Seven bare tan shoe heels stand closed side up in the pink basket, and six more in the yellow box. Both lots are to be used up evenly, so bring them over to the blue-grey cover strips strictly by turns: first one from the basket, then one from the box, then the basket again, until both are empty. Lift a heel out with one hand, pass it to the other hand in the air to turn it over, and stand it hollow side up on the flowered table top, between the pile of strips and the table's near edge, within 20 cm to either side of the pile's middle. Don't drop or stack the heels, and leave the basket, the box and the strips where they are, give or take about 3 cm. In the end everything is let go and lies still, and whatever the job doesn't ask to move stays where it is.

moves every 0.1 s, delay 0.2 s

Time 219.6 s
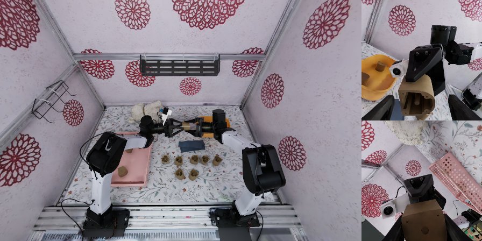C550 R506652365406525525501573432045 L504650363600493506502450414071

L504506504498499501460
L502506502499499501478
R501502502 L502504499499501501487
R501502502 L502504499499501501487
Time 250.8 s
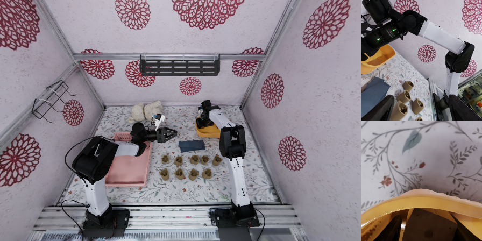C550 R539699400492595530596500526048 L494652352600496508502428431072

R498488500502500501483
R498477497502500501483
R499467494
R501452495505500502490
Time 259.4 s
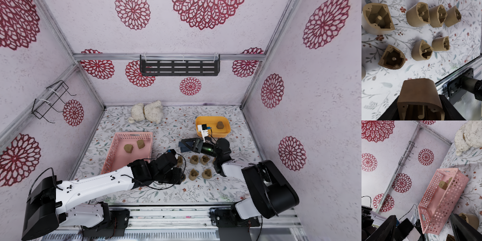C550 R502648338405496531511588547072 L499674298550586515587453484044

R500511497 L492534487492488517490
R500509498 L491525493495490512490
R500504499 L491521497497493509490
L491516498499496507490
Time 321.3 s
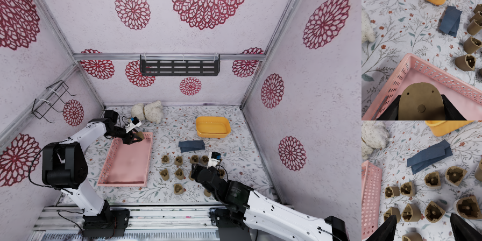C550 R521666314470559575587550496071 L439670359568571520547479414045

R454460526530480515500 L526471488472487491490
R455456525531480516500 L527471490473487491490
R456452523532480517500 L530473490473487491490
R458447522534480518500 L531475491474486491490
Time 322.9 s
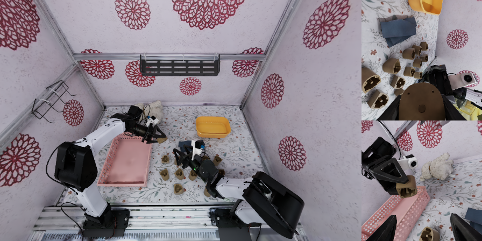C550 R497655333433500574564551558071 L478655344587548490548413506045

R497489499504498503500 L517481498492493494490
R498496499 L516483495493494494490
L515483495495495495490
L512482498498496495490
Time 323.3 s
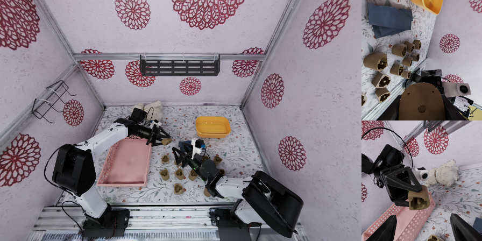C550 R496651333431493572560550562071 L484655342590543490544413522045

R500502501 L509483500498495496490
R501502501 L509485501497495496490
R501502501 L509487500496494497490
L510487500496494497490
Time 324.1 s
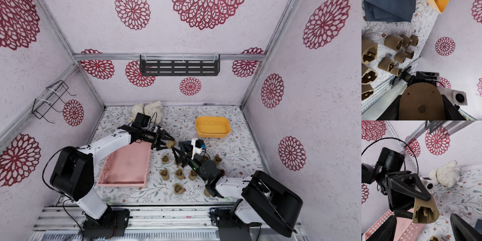C550 R496651333431493572560550562071 L489656339592538490539417540045

L502485504506498498490
L501485503506499498490
L501485503506499498490
L501487503505499499490
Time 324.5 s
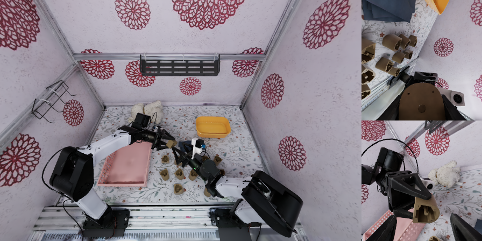C550 R496651333431493572560550562071 L489655340592537491538417541045

L501492503504499499490
L501496503
L501499503
hold
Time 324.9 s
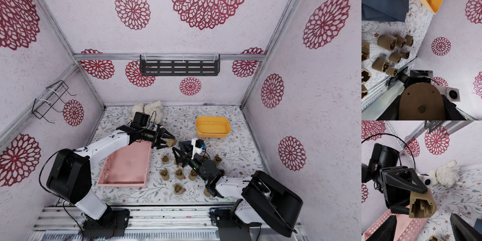C550 R496651333431493572561550562071 L489652340593536493536415538045

hold
hold
hold
R495498507498501507500
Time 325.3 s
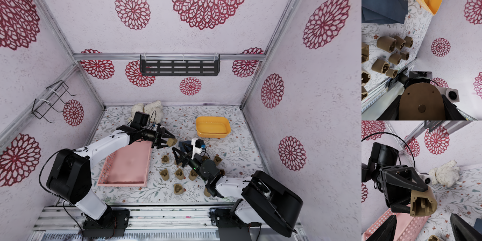C550 R496651333431494572561550562071 L489652340593537494536415537045

R491496514497502514500
R484499521496502512500
R482496522497502509500
R485487516501501507500
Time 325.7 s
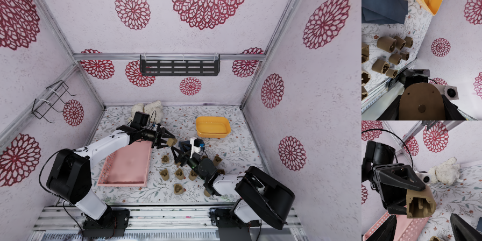C550 R493655337432495573559556559071 L489652340593537494536415537045

R489486510503500506500
R494492504502500504460
R497495501501500503460
R499494499502500503477
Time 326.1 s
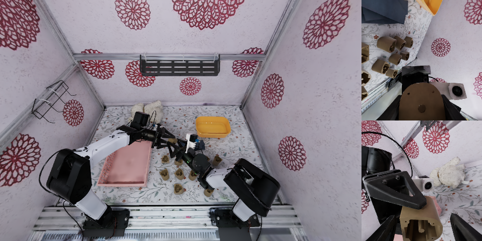C550 R488653341432492573556559559052 L489652340593537494536415537045

R501495501501501502487
R501495500501501502487
R501495500501501502487
R501495500 L498495502499500500528
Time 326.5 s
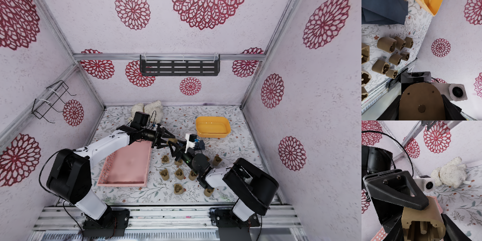C550 R488653341431492572555559559043 L489652340593537494536415537045

R501495501 L495491505499499499528
R500496500 L488490502497499500520
R500497500 L482493498495500501500
R506507494497502498490 L473493497495500501500
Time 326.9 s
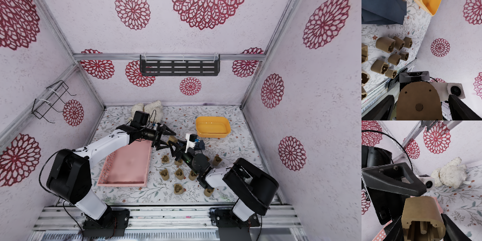C550 R488652341432491573555559559043 L489651341593537494536414537072

R513517488493504494490 L469490497497501500500
R523520481487507491490 L464493504498500500500
R530521476483509489490 L461497510499498500500
R533515477480511489490 L459497512500495500500
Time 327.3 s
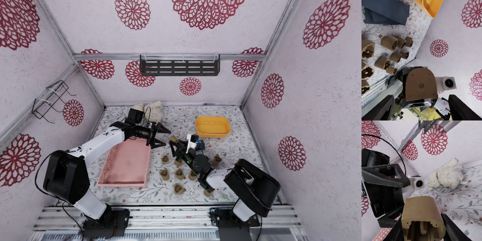C550 R491653339435495576558560555043 L480648342593537496536416540072

R534518479477512488490 L459497512501493499500
R525528486479509487490 L473499506500496499500
R526539484476509485490 L474501508499496499500
R528543481473509483490 L472503511498494499500
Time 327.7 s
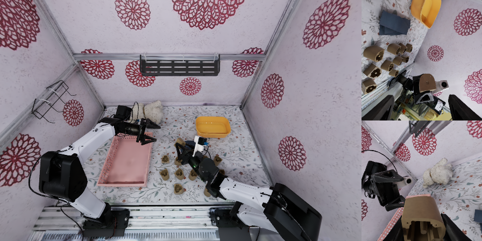C550 R500646333442503581563565542043 L467646348593537505532415541072

R523532482479507486490 L478503509498496499500
R527523480480508488490 L472504513498494499500
R531528478477509486490 L470503514498493499500
R536529473473510485490 L464505519498491500500
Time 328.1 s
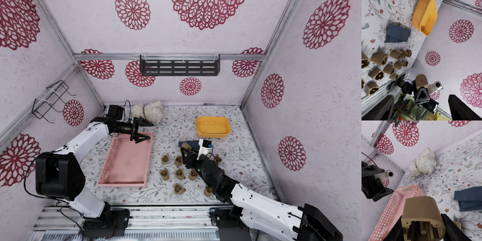C550 R507651328449523583571565526043 L459646351592537511530414543072

R539527470473511485490 L459508522498489501500
R532527476478509487490 L472509515497493501500
R534532474477509485490 L488510504497497500500
R538532472475509485490 L499509496497499499500
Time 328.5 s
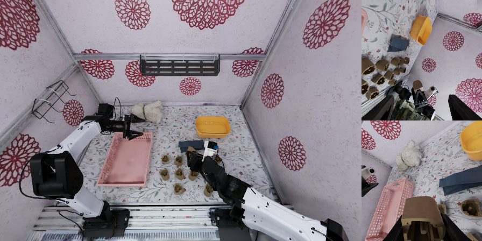C550 R514653322458542580577564507043 L448644357590537522524414544072

R541528469473510485490 L502509495497499499500
R544526467472511486490 L502509495497499499500
R545529465471512485490 L501505496
R546530462469512485490 L501504497
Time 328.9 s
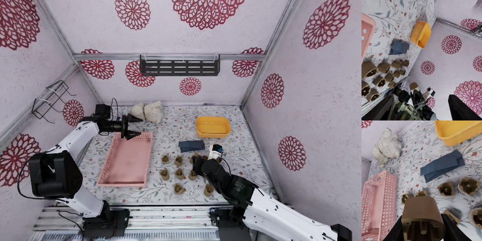C550 R522657316469562572583555488043 L447646357590537523523414545072

R545528461468512486490 L501505496497500500500
R545525461468512487490 L501506496497500500500
R543526460469512487490 L501506496497500500500
R541525459470511488490 L500504497
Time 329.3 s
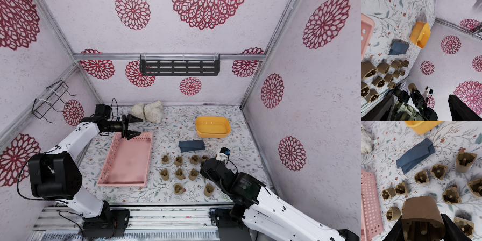C550 R533661310484580558584542466043 L447646357590536524523414545072

R540527458470511488490 L500502498
R541528458469511488490
R538528460470511488490
R535527461470511489490
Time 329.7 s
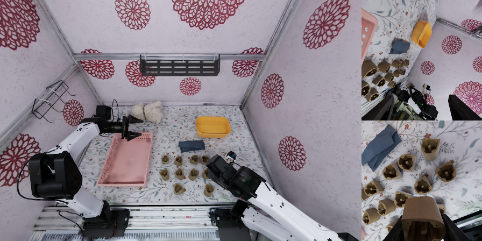C550 R543668303499592539581524447043 L447647357590537523523414546072

R531530464471510490490
R530533465472510490490
R524537468474508491490
R518536472477505492490
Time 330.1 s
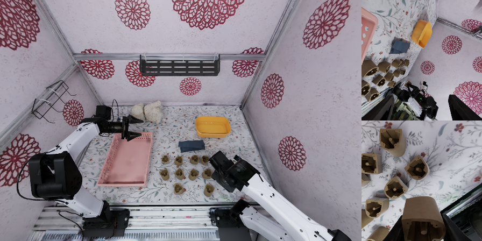C550 R551676299510598517574504433043 L447647357590537523523415547072

R513527478483503494490
R509522482486501496490
R508519483488500496490
R508519481488500495490
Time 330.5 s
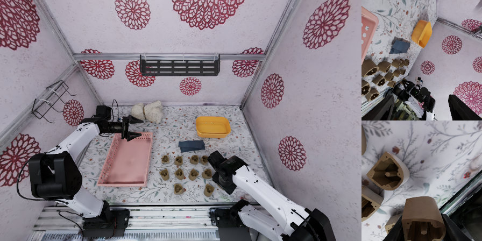C550 R554685296517599502570490429043 L447647356590537523523415547072

R509517480488499495490
R508514481489499496490
R509511481490499496490
R508510482490499496490
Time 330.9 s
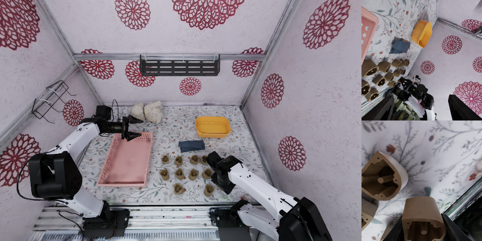C550 R554690296519598498569485429043 L447647356590537523523415547072

R507510482489499496490
R507510483489499496490
R508508482489499496490
R508505481490499496490
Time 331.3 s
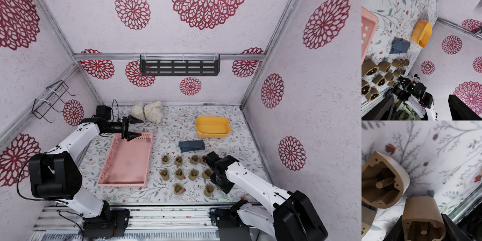C550 R554693297520598496569483430043 L447647356590537523523415547072

R509503479491499497490
R509502479491499497490
R510501478491500497490
R509501478491500497490
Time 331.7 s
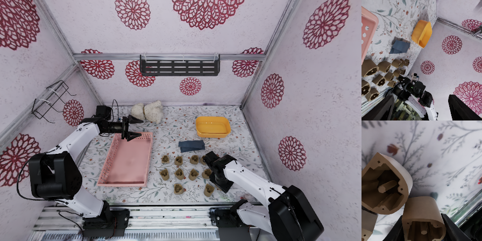C550 R553694298520598496569483430043 L447647356590537523523415547072

R509500479491499497490
R507499483493499497490
R505498488495500498490
R503498493497500498490
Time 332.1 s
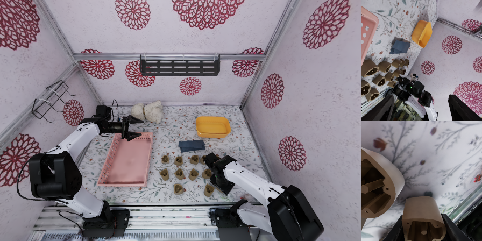C550 R555695294522597491569478431043 L447647356590537523523415547072

R502499496
hold
hold
hold
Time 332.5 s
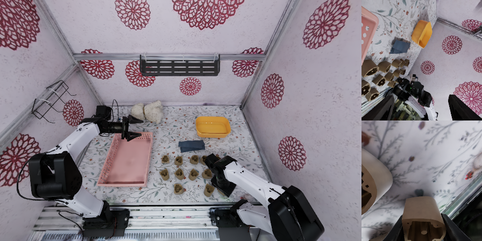C550 R556694292524596488569475432043 L447647356590537523523415547072

hold
R501505500500500500507
R502510499499500499500
R500505501500500500516
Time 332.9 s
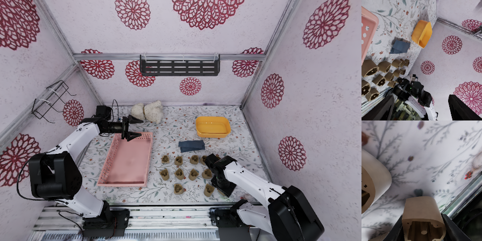C550 R556694292524596488568474432044 L447647356590537523523415547072

R497499505502500501516
R496493506503499502510
R496490504503499502500
R496481504505499503500
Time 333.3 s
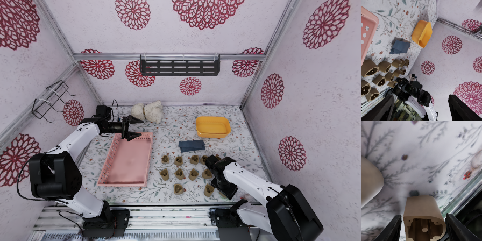C550 R557696291525596486568473432058 L447647356590537523523415547072

R496474503506499503500
R496465506508499504500
R497461507510499504500
R499463515507503502500
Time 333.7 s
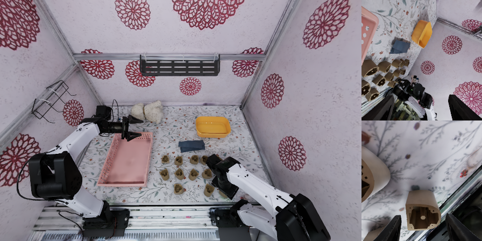C550 R556689292521598493570480431058 L447647356590537523523415547072

R502466523503505499500
R505472533501507498500
R507476539501507498500
R509481541502507498500
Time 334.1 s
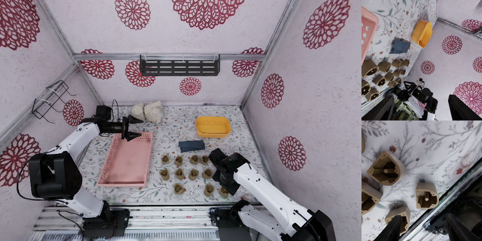C550 R555678298517598497567486427058 L447647356590537523523415547072

R509480542503506498500
R510482544503506497500
R510484542503505497500
R509489532502503497500
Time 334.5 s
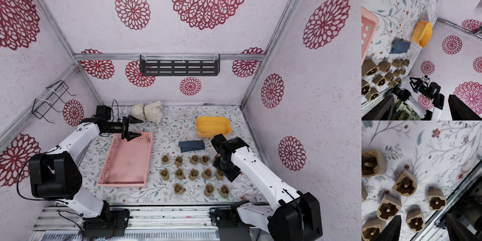C550 R556672310517598496559486421058 L447647356590537523523415547072

R508491527502503497500
R508492524502502498500
R508492525502503498500
R508493523502502498500
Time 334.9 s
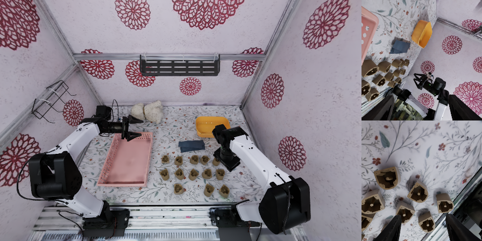C550 R557670318518598495556486418058 L447647356590537523523415547072

R507494519502502497500
R506495517502501498500
R506495516503502498500
R505496517503502499500
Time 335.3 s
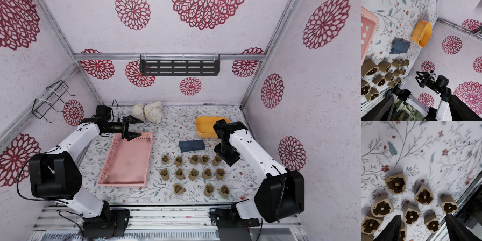C550 R558669323518598495554486417058 L447647356590537523523415547072

R505496517503502499500
R504496517503502499500
R504497514502501499500
R504498511
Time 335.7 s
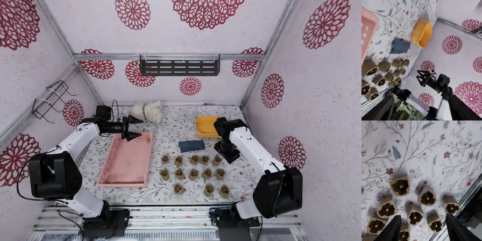C550 R558668325518598496552487416058 L447647356590537523523415547072

R504498509
R504498508
R503498508
R503498508
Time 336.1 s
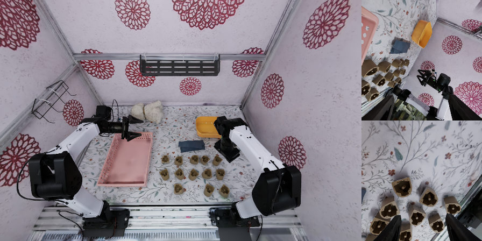C550 R558668326518598496552487415058 L447647356590537523523415547072

R503499507
R503499505
R502500504
R501500504
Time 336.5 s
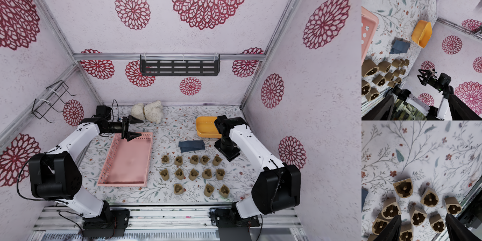C550 R559667327518598496551487415058 L447647356590537523523415547072

R500500503
R500500502
hold
hold
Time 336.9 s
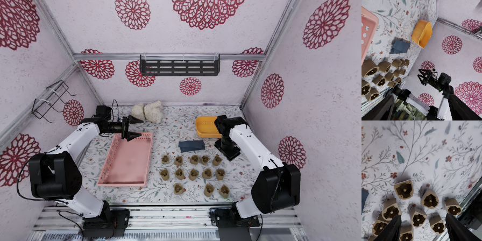C550 R559667328519598497552487415058 L447647356590537523523415547072

hold
hold
hold
hold
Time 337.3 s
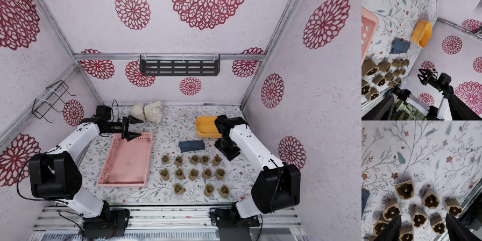C550 R559667328518598497552488415058 L447647356590537523523415547072

hold
hold
hold
hold
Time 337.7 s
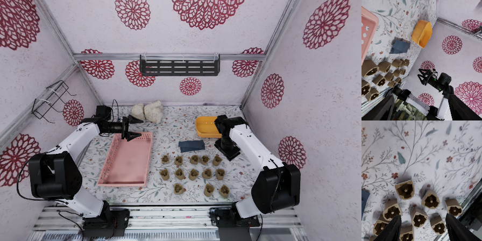C550 R559667328518598497552488415058 L447647356590537523523415547072

hold
hold
hold
hold
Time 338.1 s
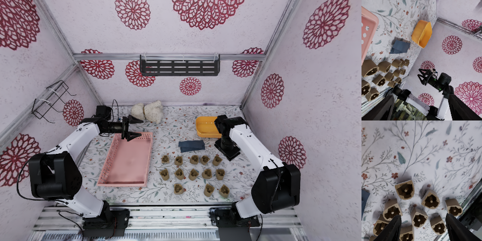C550 R559667328518598497552488415059 L447647356590537523523415547072

hold
hold
hold
hold
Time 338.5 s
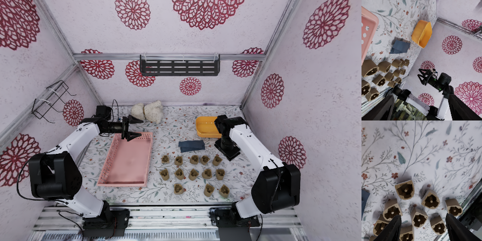C550 R559667328518598497552488415059 L447647356590537523523415547072

done
